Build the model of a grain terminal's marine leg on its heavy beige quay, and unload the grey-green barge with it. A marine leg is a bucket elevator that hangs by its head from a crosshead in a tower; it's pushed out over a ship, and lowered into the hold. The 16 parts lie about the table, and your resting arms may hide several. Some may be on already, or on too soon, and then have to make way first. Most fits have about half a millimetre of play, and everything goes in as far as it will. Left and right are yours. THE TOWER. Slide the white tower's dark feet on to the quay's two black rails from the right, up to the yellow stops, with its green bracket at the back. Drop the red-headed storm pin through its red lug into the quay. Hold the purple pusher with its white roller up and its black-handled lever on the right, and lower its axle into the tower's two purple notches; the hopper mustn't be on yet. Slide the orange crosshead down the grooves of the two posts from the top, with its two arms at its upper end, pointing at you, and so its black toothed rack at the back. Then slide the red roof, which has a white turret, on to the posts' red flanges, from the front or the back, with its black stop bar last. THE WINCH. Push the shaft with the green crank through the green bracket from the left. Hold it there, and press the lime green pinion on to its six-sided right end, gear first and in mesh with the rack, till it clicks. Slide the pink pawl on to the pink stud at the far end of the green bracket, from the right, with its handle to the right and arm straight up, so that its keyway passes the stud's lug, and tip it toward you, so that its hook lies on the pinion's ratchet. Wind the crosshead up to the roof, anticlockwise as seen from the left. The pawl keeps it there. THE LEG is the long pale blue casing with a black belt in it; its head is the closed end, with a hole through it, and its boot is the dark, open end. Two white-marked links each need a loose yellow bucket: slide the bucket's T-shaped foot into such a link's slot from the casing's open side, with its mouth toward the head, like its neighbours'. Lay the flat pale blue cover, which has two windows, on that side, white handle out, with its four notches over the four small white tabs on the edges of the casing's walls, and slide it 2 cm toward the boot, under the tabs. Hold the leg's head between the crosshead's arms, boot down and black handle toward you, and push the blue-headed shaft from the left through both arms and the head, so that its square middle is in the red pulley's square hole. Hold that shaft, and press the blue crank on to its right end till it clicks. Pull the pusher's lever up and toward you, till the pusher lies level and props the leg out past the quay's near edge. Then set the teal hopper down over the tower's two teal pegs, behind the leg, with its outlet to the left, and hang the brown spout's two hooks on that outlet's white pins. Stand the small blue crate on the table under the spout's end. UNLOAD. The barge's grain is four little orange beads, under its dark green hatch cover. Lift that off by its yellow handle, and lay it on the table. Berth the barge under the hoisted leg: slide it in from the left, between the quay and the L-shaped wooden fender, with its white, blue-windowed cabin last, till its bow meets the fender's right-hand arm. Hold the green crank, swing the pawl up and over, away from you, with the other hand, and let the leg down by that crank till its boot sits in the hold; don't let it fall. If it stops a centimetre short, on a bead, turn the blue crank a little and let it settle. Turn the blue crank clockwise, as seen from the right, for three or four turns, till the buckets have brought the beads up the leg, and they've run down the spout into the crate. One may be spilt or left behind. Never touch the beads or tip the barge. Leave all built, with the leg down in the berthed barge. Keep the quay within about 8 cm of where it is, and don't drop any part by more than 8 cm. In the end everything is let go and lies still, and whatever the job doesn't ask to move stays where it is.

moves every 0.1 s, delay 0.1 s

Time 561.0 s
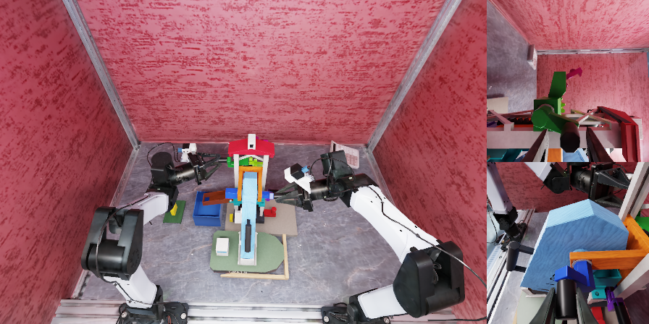C549 R528651355407536505505501600019 L478657391588495547496400496038

R500492520502499503500 L474508491509510509500
R500496520502498503500 L484510488513515513500
R500501518501498503500 L488509488517517516500
R500504516501498503500 L488508489519518517500
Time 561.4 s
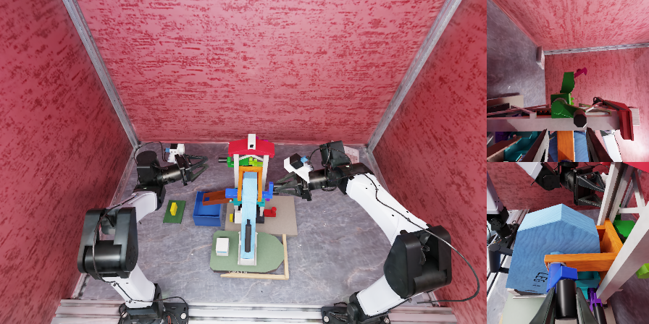C549 R528650362407536506506500600019 L469660391590499544502400492038

R500507512502498503500 L486512488518517517500
R500508510503498504500 L485517486517517517500
R500510506504498504500 L485523484515517516500
R500513504505499504500 L485529483512518516500
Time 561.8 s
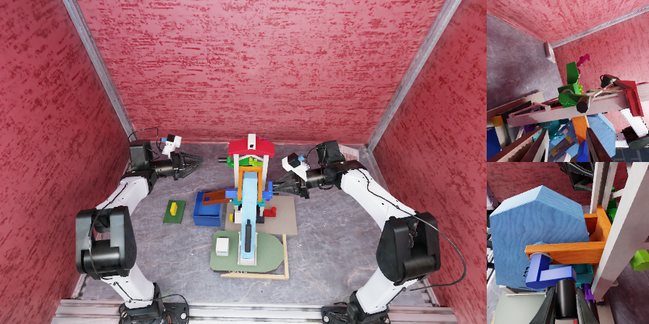C549 R528656367407537504505503600019 L464658391594509532519407470038

R499516500505499504500 L485530480512518516500
R499518497505499503500 L484527478513518516500
R499517492504499503500 L483524476514518517500
R499516488505500502500 L482522476514518517500
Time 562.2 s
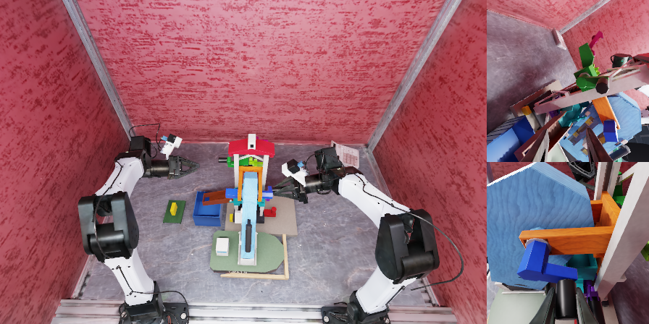C549 R528662366406535503504503600019 L459663390595521521529416454038

R500512485505501501500 L483520477514517516500
R500509482505502500500 L483519479513516515500
R500506478503502499500 L483518482513516515500
R500503474 L482517485513515515500
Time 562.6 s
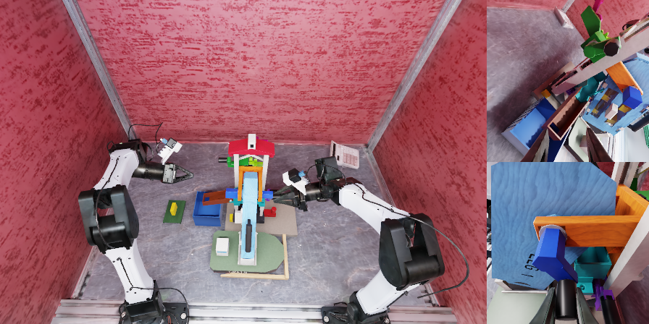C549 R528666361405531503502498600019 L453667386592539511535435433038

R500497472 L481517487513515515500
R500493471497502499500 L481518487512514515500
R500485474496501499500 L480516488513514515500
R500479476495500500500 L480514489513514515500
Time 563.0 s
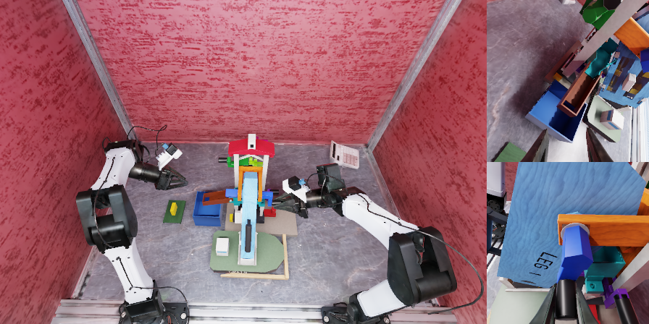C549 R528666356406534506504494600019 L448671383584553505534454418038

R500481481495500501500 L480512487513514515500
R500483484497499502500 L480510486514514515500
R500485488498499502500 L481508485514513514500
R500486489498499503500 L483507487513512512500
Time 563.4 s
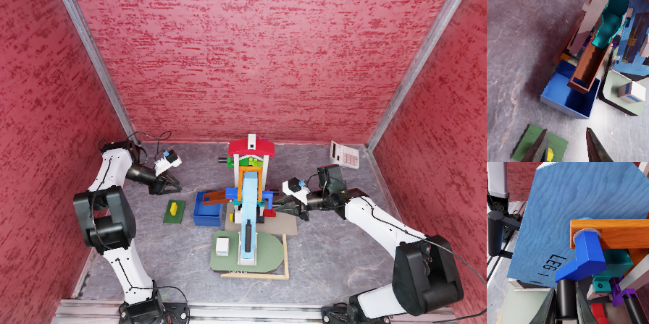C549 R528665353407535506505497600019 L443675380575566503529472408038

R500486489498499503500 L486506490511510510500
R500486489498499503500 L491504493507507506500
R500488491 L492504494505505504500
R500491494 L493503494505505504500
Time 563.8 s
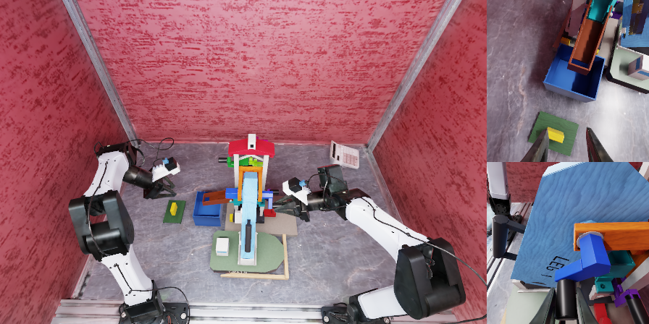C549 R528663352407535506505498600019 L439676378567574504522486403038

R500495496 L492503493505505504500
R499497497 L492503493505505504500
R499497498 L492502493505505504500
R499497498 L495501495503503502500
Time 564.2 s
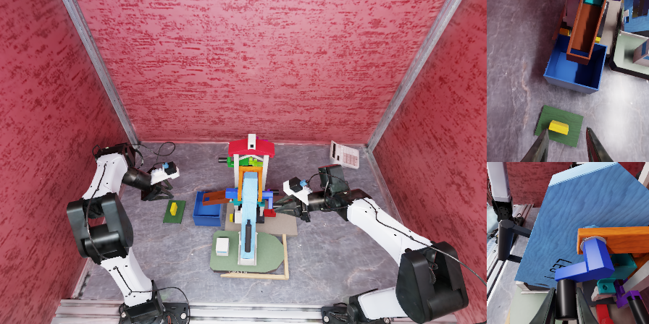C549 R528662351406535505505499600019 L437677377562578506517493402038

R499498498 L497500496
R500498498 L500499497
L501499496
L501499496499500497500
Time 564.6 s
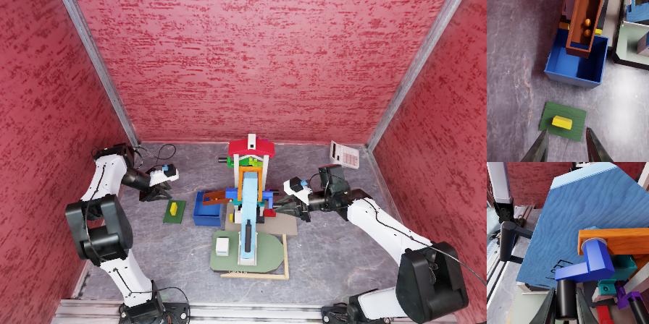C549 R528661351406534505505499600019 L436677377559580507515497401038

L501499496498500497500
L501498496498500497500
L502498496498499497500
L503498497499499497500
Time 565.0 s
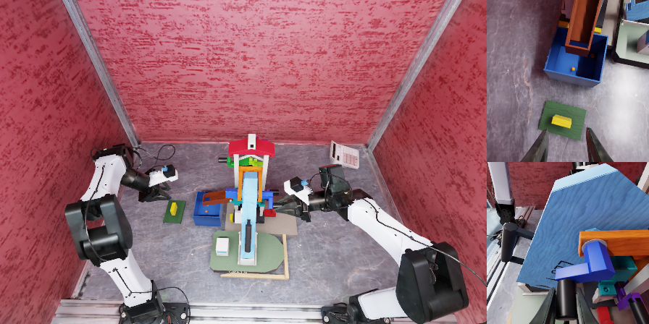C549 R528661351406533504504499600019 L435678376559580507515497401038

L503498498499500497500
L503498499
L502499500
hold
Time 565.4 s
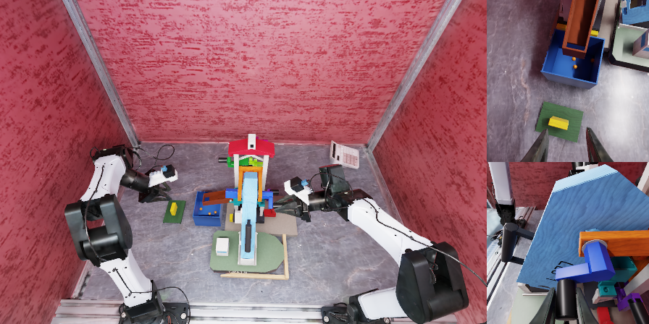C549 R528661350406533504504499600019 L436677376561579506515495401038

hold
hold
hold
hold
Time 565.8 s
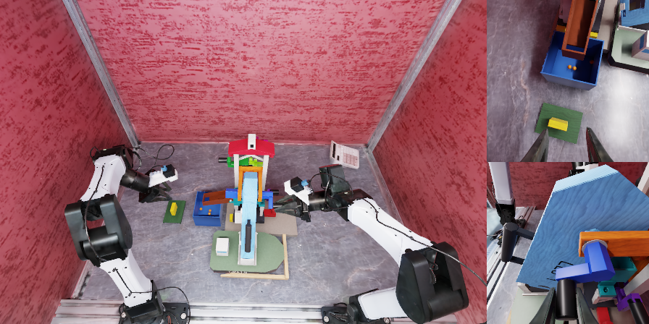C549 R528661350406533504504499600019 L436677375562578506515495401038

hold
R500493497
R500485493
R501478495
R501472499
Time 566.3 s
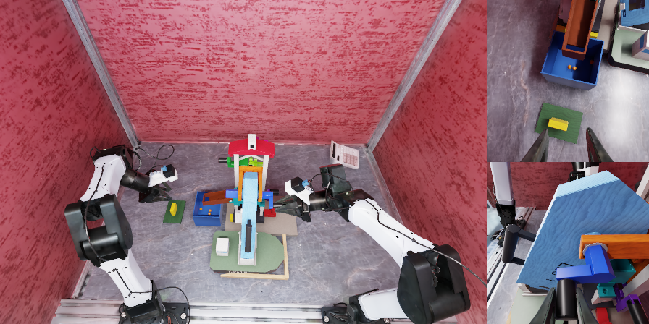C549 R528659350405532505504497600019 L436677375562578506515495401038

R500472506
R501473511
R500478516
R500480520
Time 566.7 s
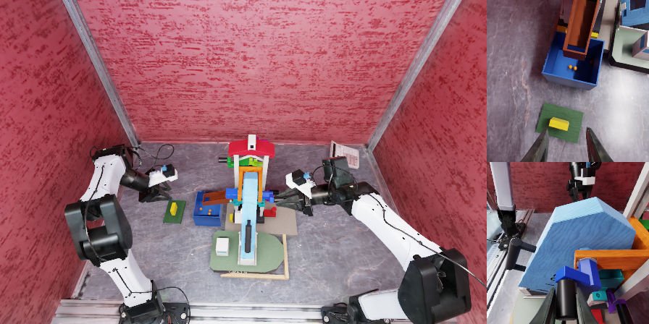C549 R528652351406534505505497600019 L436677376562579506515496401038

R501484525
R501487530
R501494531
R501499533504501501500
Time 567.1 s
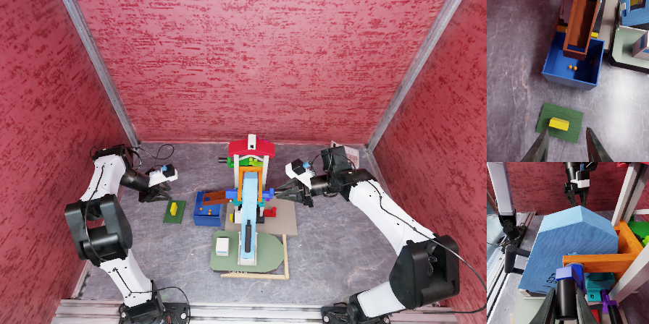C549 R528650356406534503504502600019 L436677376562579506515496401038

R501506532504501500500
R501512532504501500500
R501519529504502499500
R501526526504502498500
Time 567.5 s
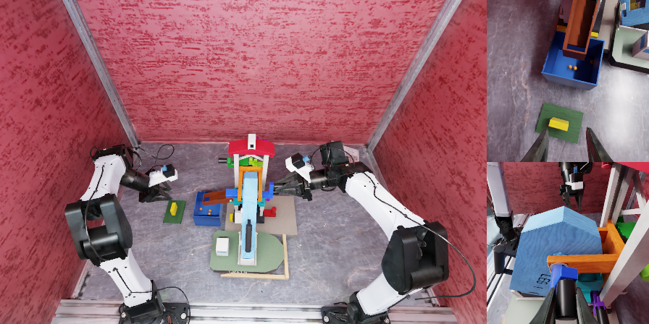C549 R529651363405532502503502600019 L436677376562579506515495401038

R500531519503502497500
R500537514502502497500
R500540506500502497500
R500542500498502496500
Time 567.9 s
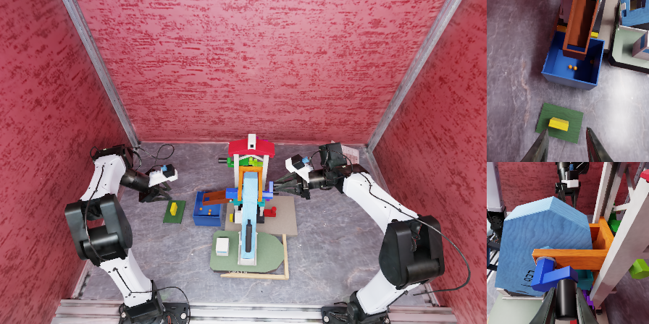C549 R529655366405530504503495600019 L436677376562579506515495401038

R500541491495503496500
R500538483493502496500
R499527476493502496500
R500511478497503497500
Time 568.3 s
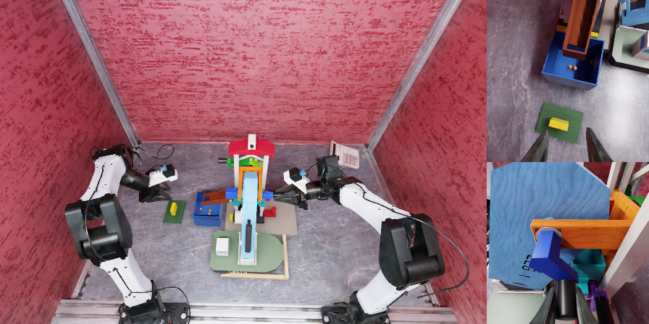C549 R529666362405531503502497600019 L436677376562579506515496401038

R500502483500504496500
R500499484500504496500
R500495486500504496500
R500492486499504496500
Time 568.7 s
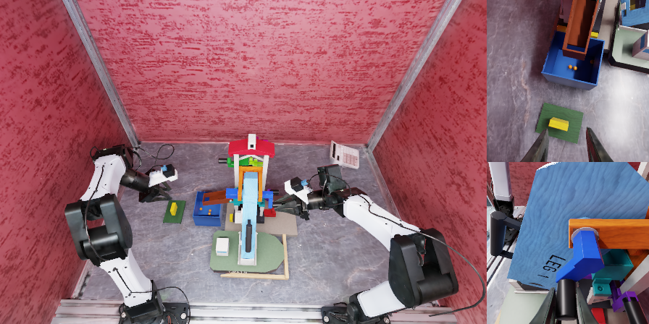C549 R528665353405530502502497600019 L436677376562579506515495401038

R500489489497504496500
R500487490496504496500
R500485494494503496500
R500481497494503497500
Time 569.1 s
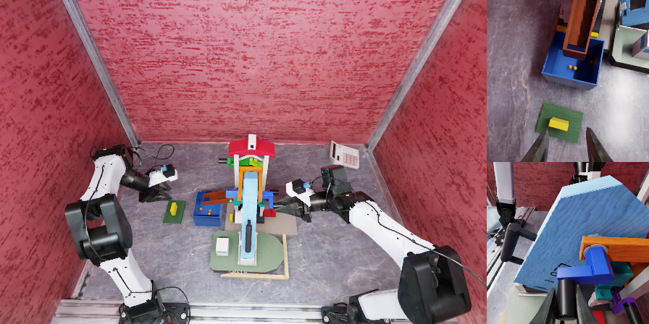C549 R528659350405531505503492600019 L436677376562579506515496401038

R500477502493502497500
R501475506494502498500
R501479509495501498500
R500487509495501499500
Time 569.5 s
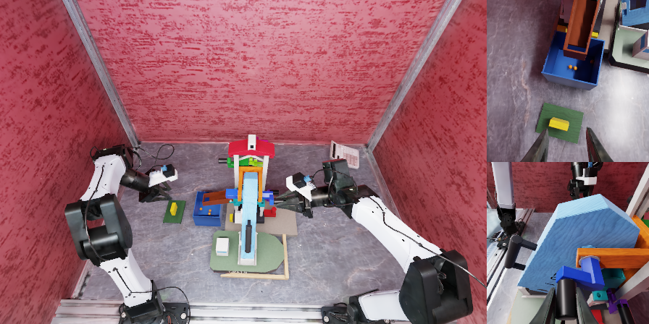C549 R528654350406533506504494600019 L436677376562579506515496401038

R500490508496500500500
R500489510
R500488513
R500487514
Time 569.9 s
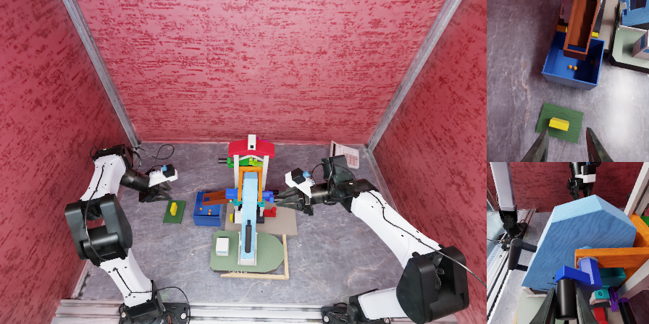C549 R528653351406535504504500600019 L436677376562579506515496401038

R500489513
R500490512503500501500
R500491511503500501500
R500491511503501501500
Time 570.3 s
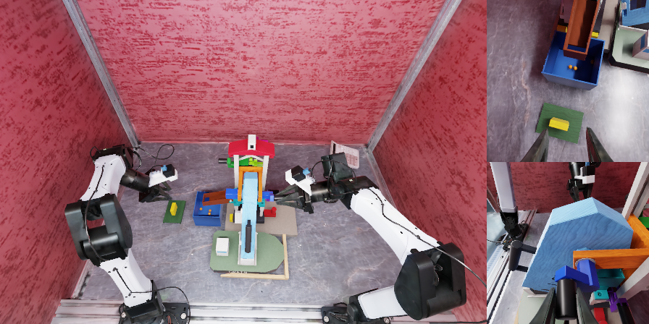C549 R528652352406535503504501600019 L436677376562579506515496401038

R500491510503501502500
R500491510503501502500
R499491510503501502500
R499493508503501501500
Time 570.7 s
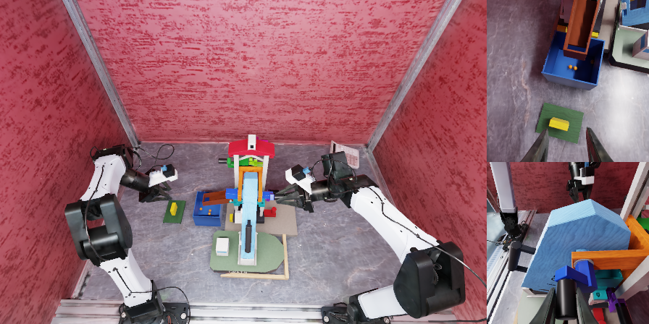C549 R528651353406535503504501600019 L436677376562579506515496401038

R499495505
R499497503
R499497503
R499497502
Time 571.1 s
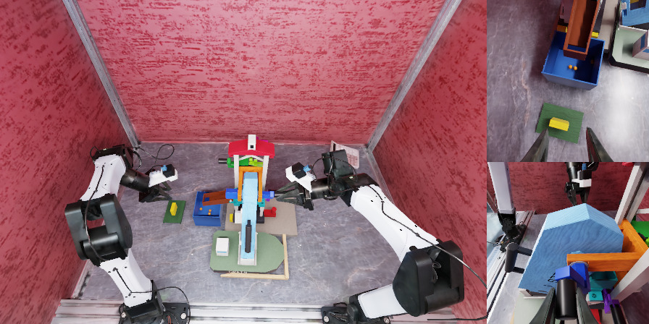C549 R528650354406534504504499600019 L436677376562579506515496401038

R499498501
hold
hold
hold
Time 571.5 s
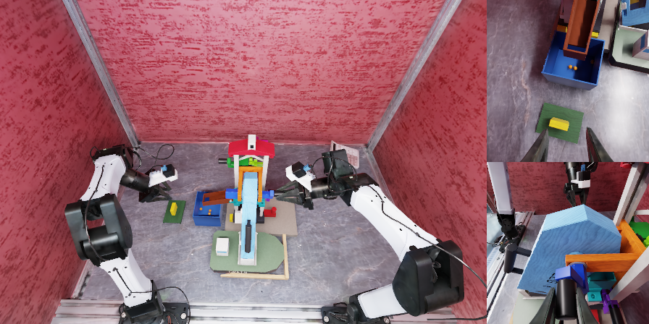C549 R528650355406534505505499600019 L436677376562579506515496401038

hold
R500500500500500500522
R500500500499500500522
R501503499498501499513
R502511497496501497500
